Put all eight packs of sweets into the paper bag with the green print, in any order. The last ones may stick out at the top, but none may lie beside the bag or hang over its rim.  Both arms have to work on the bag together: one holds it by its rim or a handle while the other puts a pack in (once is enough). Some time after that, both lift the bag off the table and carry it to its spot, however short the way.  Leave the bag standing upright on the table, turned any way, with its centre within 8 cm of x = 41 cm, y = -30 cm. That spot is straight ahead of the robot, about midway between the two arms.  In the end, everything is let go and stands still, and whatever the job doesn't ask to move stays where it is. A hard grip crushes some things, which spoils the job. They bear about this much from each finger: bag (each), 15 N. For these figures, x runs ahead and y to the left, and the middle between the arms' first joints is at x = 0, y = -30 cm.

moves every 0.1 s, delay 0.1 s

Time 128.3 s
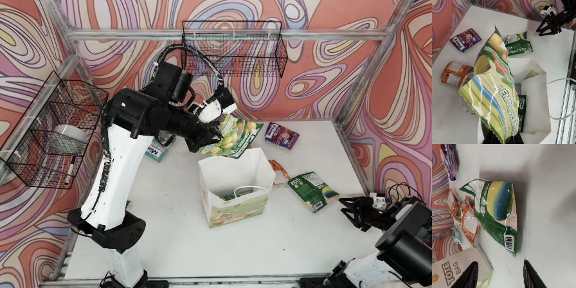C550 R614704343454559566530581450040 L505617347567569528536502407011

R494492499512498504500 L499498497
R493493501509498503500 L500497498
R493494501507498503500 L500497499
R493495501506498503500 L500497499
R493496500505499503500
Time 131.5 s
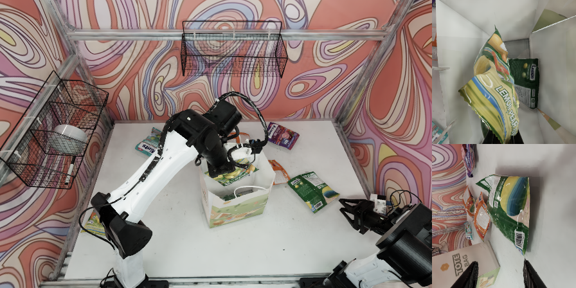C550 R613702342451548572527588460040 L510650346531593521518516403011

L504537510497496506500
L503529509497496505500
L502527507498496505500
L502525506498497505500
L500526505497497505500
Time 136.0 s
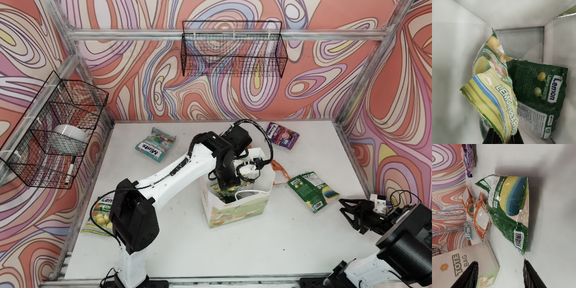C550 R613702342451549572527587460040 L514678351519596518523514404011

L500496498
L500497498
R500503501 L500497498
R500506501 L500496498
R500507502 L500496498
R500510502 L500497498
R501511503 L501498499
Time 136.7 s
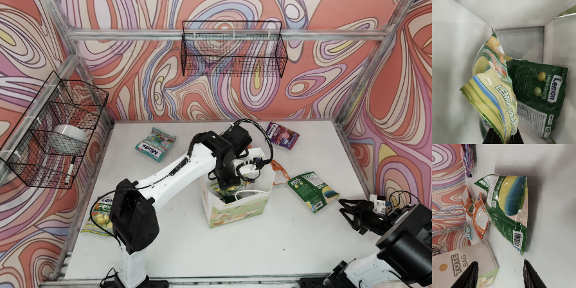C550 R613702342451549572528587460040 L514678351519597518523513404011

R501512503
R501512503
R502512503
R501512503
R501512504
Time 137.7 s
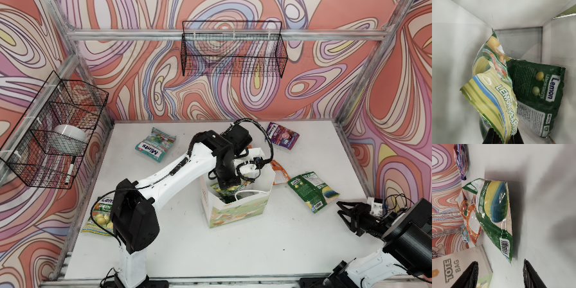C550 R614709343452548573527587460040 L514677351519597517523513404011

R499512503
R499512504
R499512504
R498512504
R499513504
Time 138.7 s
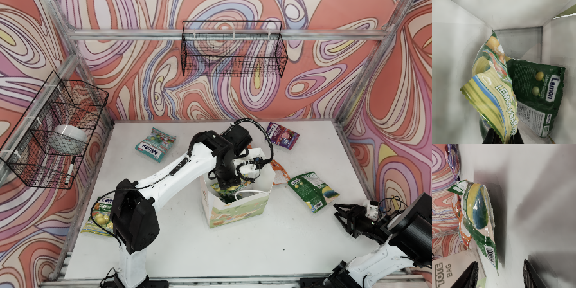C550 R613715344451548573526588460040 L514677351519597517523513404011

R499513503
R498514502
R500500500500500500500
R500500500500500500500
hold
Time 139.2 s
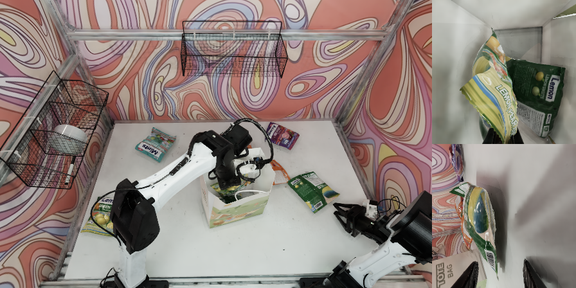C550 R614715345451545574526589463040 L514677351519597517523513404011

hold
hold
R498502504499499499500 L500500498500500500506
R496503508498499498500 L501500496501500500506
R494504511498499498500 L501500495501500500513
R493505513497499498500 L501500493501500500509
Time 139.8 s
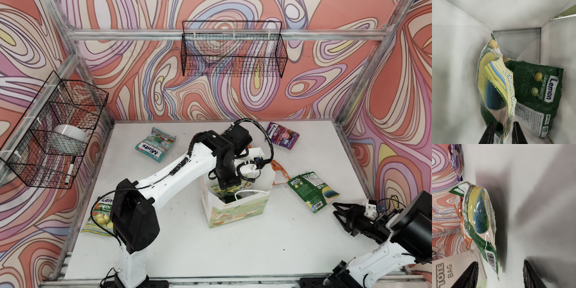C550 R613715346450546574526589462040 L515677351520596517523512403018

R494506512498500498500 L498492493500500501507
R495507512498501498500 L497483494
R495507512498502498495 L493469494501500500500
R495508512497502499495 L490459494501501499500
R498507509497502499494 L488472492
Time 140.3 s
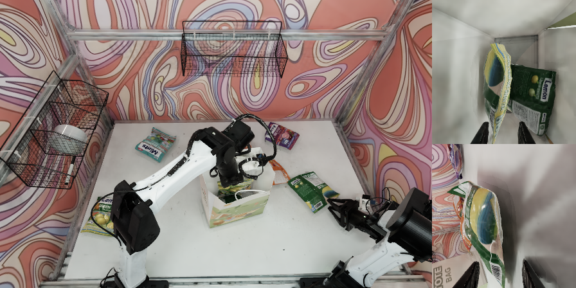C550 R609716350449546572527589462037 L516671351523595519523514404026

R499507509498502499494 L484471490499501500500
R498507509499502499494 L482469489500502499500
R497506509 L482467490501502498500
R497505510500501499494 L483461491503502497500
R498505510499501499495 L484462489503503497500
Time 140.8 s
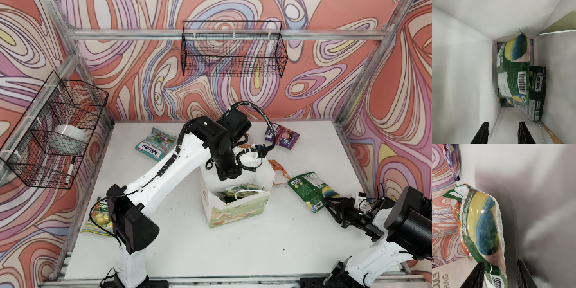C550 R607717353450548572527588461028 L515659350528594520521514403026

R498505509499501499495 L485464489503502497500
R498504508 L485470489503502498500
R499504507 L486476490502501499500
R497503509501500500494 L488484491
R496502510501500500495 L489489493
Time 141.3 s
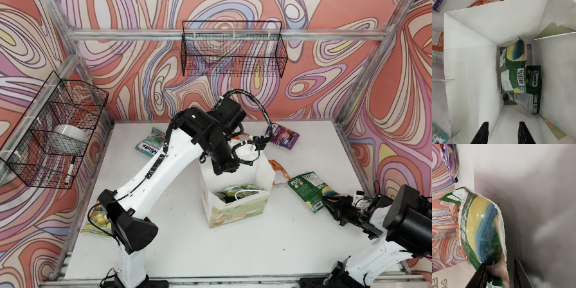C550 R606717355451549572527587459021 L513649348533592522520516403026

R495500511501500500495 L490493494
R496498512 L490493495
R497497512 L491493496
R497495512 L492493497
R499495511503500499500 L494494497
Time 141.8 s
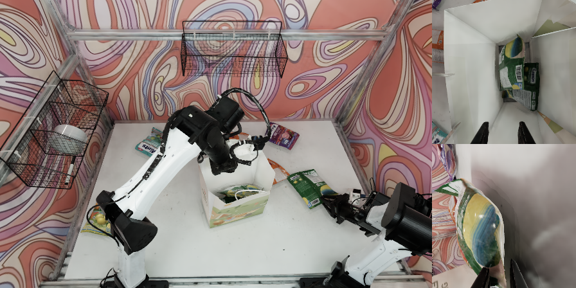C550 R604717357450550571526587458016 L512648347532592521520516403026

R500495510503500498500 L497498499
R502496509504500498500 L499502501
R502496508504500498500 L500504502
R502496508504500498500 L500504502
R502496507504500498500 L500504502
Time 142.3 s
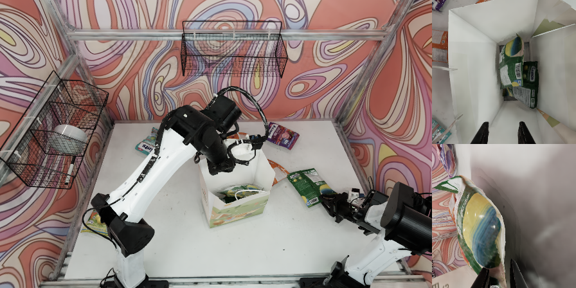C550 R603717358450550571526587457016 L511646346533592522519517403026

R502497506503500498500 L500504502
R501498504 L500504502
R501499502 L500503501
L501502501
L501502501
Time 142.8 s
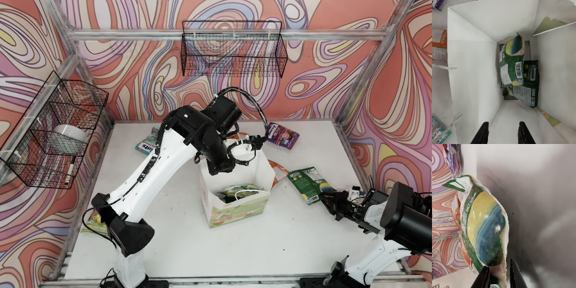C550 R604716359451548573527587460016 L510646346532592523520517403026

L501501501
L501501501
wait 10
R500501500500500500494
R500501500500500500494
hold
hold
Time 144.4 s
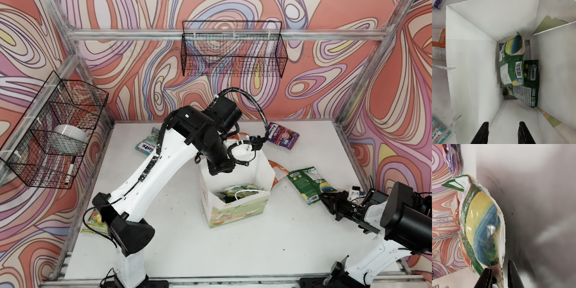C550 R604716359451549572527587460012 L511647346532592522520516403026

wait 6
R500489501
R500478501
R500458501
R499440501
R498430500
R496430497
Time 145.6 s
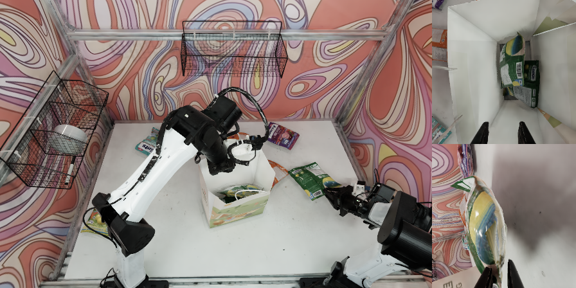C550 R605704360453548574529587461012 L511647346532592523520517403026

R493457494496499504500
R491481491494499505500
R490499491494499505500
R492501493496499504500
R495497496
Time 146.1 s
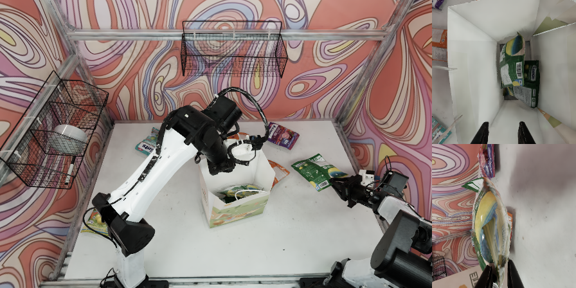C550 R605691360452549573529587460012 L511647346532592523520517403026

R496496498
R497495498
R498495499
R498495500
R499496500
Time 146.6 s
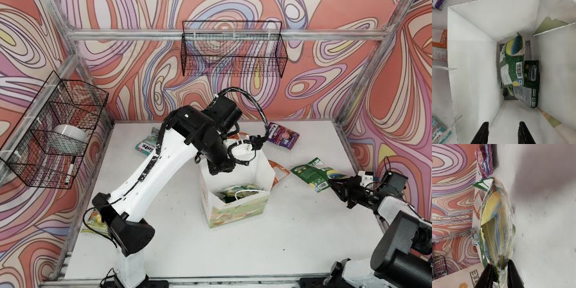C550 R604691359452550572528587459012 L511647346532592523520517403026

R499497500
R499498500
R499498500
R499498500
hold
hold
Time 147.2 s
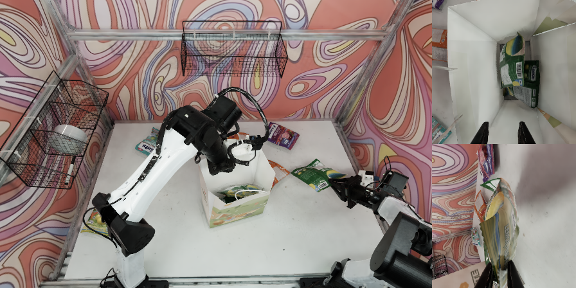C550 R604691359452549572528587459012 L511647346532592523520517403026

hold
hold
hold
hold
hold
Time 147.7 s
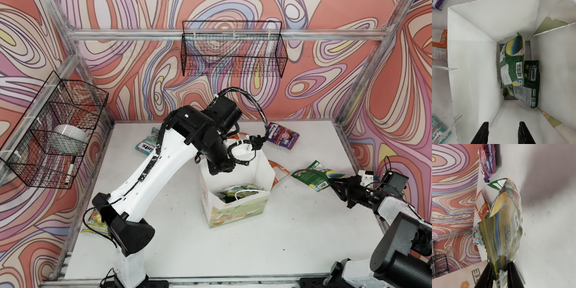C550 R604690359451549572528587460012 L511647346532592523520517403026

hold
hold
hold
hold
hold
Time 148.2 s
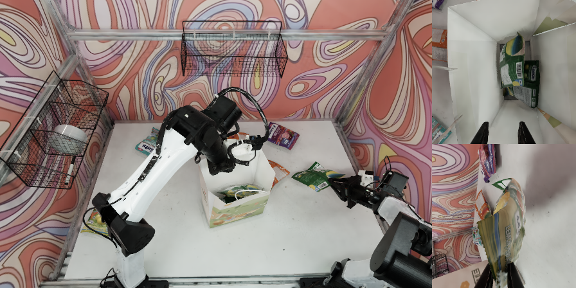C550 R604690359451549572528587460012 L511647346532592523520517403026

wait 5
R495486503503495495500 L489496509499495495500
R490472505507490490500 L478492518498489490500
R490472506507490490500 L479492517498489490500
R489468506509488487500 L477488515498488488500
R487469504508487486500 L479483513499487485500
R488478502505489489500 L484485508498490487500
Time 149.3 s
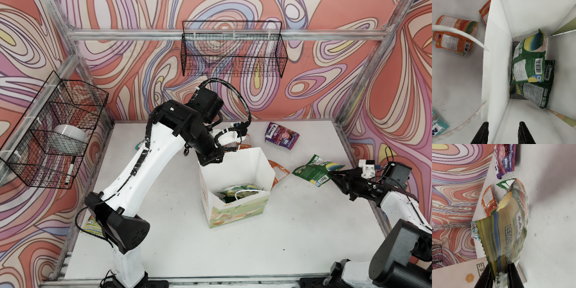C550 R601680361449548571539587470011 L503646355536590525534513407026

R488473503507489486500 L481486513498488486506
R487471502508488485500 L482487515498487484506
R490478502506490487500 L488489510498490486500
R490473503507489485500 L486489513498488485507
R489473502507489483500 L487489516498487483507
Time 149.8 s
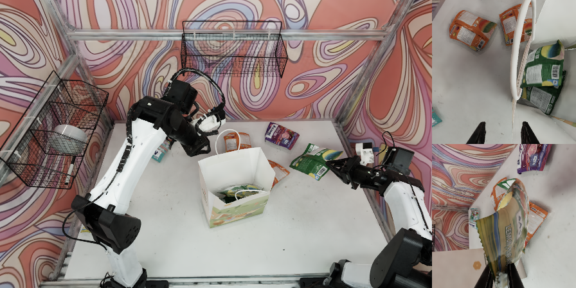C550 R595667363444547568554583487011 L493644363543585530552504415033

R491479502505491486500 L491491511498491486500
R490477502507490484500 L489492516498489485500
R490476500507490483500 L490493520498488483500
R493482501506492486500 L495495514498491486500
R491477501508490484500 L493498519497489484500
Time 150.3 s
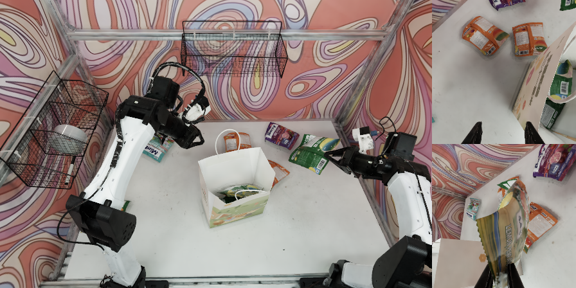C550 R590655364442548565567574505011 L486644371550579535565492425038

R490476501508489483500 L495499523496488483500
R485469501510487481500 L495506529494486480500
R485467502511486480500 L494511534492484480500
R486473501510486480500 L498519536490484479500
R486478501508486479500 L502523536489485479500
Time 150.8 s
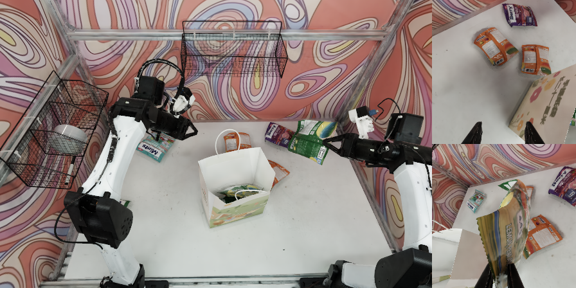C550 R583639364439548563576558529011 L481646381556572541576475440038

R485480500508486479500 L505526535489485479500
R484480499509486479500 L508526535489485479500
R485482498509486480500 L511528534488486479500
R485484498509487480500 L513529533488487479500
R492494501506491484500 L511521524491490484500
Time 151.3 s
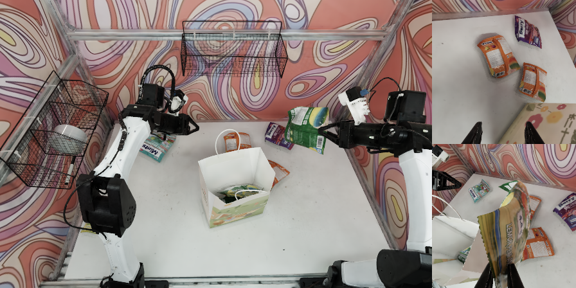C550 R574624362437551559578535553011 L482659394562566542578450462038

R491496501505491485500 L513522521491491485500
R490497501505491484500 L516523520491491484500
R490496503505492486500 L516522517492493486500
R488496501507491486500 L518530517489493486500
R488497501507491485500 L521532517488493485500
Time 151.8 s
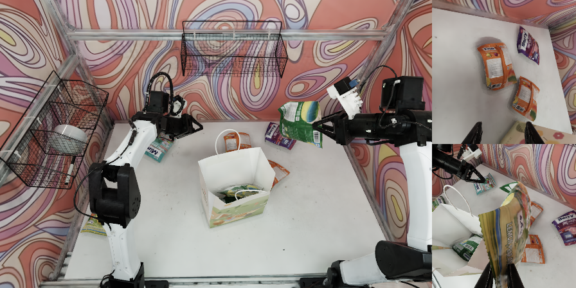C550 R567617359436554555572517567011 L484669403566561543573435480038

R489498502506492486500 L522529514490494486500
R487498503507492485500 L526532512489495486500
R487500502507491485500 L527533512489495486500
R487501503506492486500 L526530512490495486500
R486502503507492486500 L526533511488495486500
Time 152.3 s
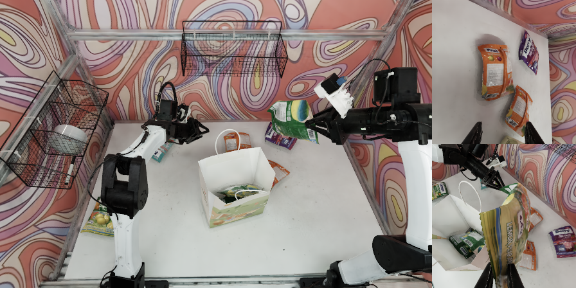C550 R560612356435556551562500579011 L491682409570557542564423497038

R485504503507492485500 L527534510488494486500
R485504503507492486500 L527532510489495486500
R484504504508491486500 L528533509489495486500
R484506505508492486500 L529533509488495485500
R483507505508492486500 L528532509488495486500
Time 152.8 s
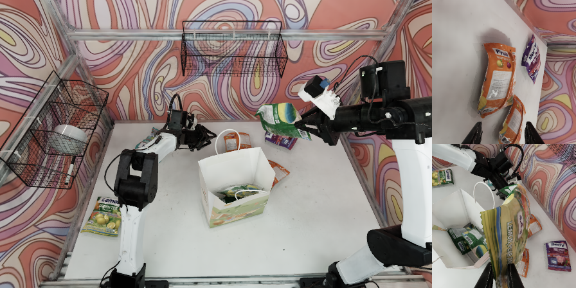C550 R551609352433558547548485587011 L499697414574554540553416515038

R479507503510490484500 L522519505492497489500
R475507503513489483500 L515503504497499492500
R471508502514487482500 L510489503502500494500
R470510502515487482500 L508486503504501496500
R473510505515488483500 L507489501503502497500
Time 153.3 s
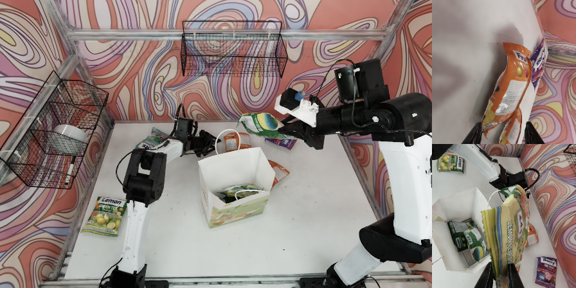C550 R539608347433562541525467591011 L503706415576552539544414527038

R476511507514490485500 L507491499502502497500
R481510509513493486500 L506492499502502498500
R489508512510497490500 L505493499
R490507512509499491500 L503495499
R491506512508499492500 L501496500
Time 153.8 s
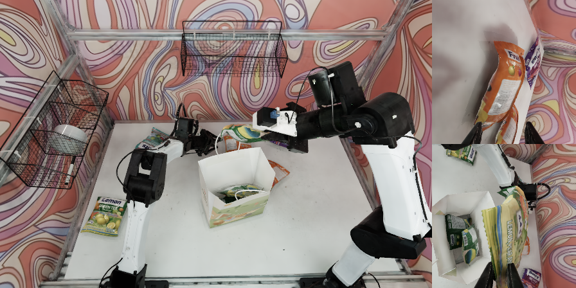C550 R530610344434565537505454589011 L505705415578549538543413525038

R489506511508499492500 L500496500
R489506512507499493500 L499497501
R491507512506500493500 L499497501
R491507512506500493500 L499497501
R491507512507500493500 L499497501
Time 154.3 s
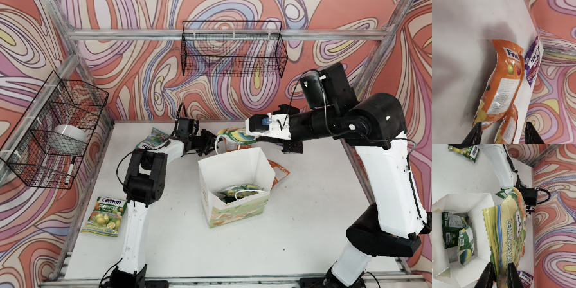C550 R526610342434566537497449586011 L505705415578549538543413525038

R492507511506500494500 L499497500
R495506513505501495500 L499497500
R496506514504503496500 L499498500
R497506515503503496500 L499498500
R497506515503504496500 L499498500
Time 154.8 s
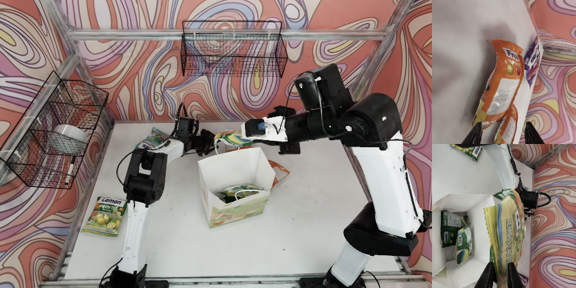C550 R524611342435566537493446584011 L505705415578549538542413525038

R497506514503504497500 L500498500
R498506514503504497500 L499498500
R497505512503503497500 L499498500
R498499509503502499500 L500498500
R498498507503501500500 L500498500
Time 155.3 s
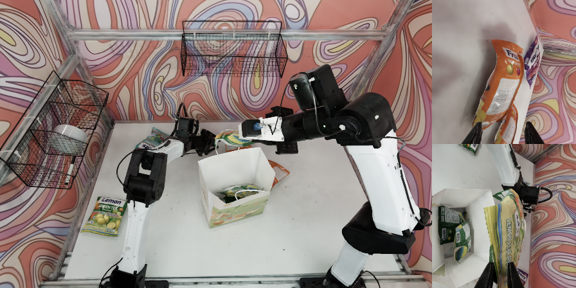C550 R524613344438568539493446584011 L505705415578549538543413524038

R498497504
R500498501
hold
hold
hold
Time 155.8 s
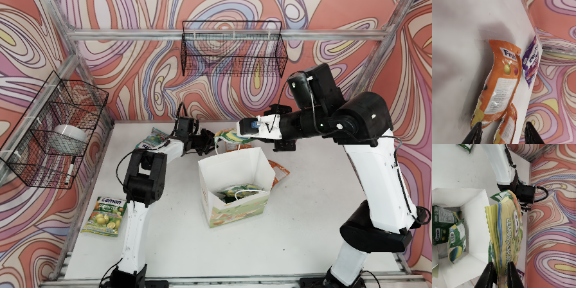C550 R523612346438567541493444583011 L505704415578549539542413524038

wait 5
R500499498
R500499498
R500498498
R501497498
R501496498
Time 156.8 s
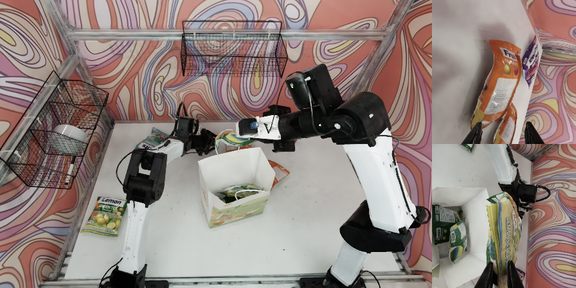C550 R523613346439568540493445583011 L505704415578549539542413524038

R501497498
R500497498
R500497499
hold
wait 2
R499502500
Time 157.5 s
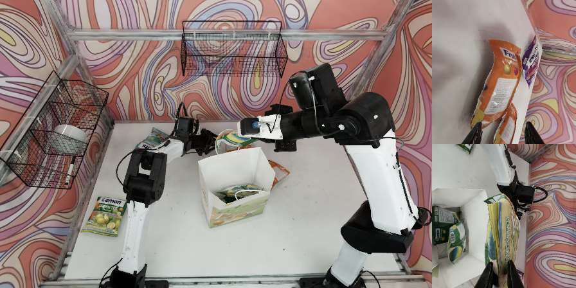C550 R524612345438567541494444582011 L505704415578549539542413524038

R499502500
R499503501
R499503501
R499504500
R499504501
